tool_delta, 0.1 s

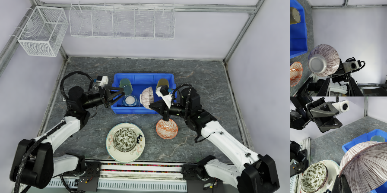R 34 684 348, -91 29 28, 36 27 89, 4. L -105 654 402, 95 -2 32, -1 -100 -3, 28. Camera 930, 1 86 50, 100 -1 0

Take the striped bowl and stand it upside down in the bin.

R543490496509522491496 L495490510502504498540
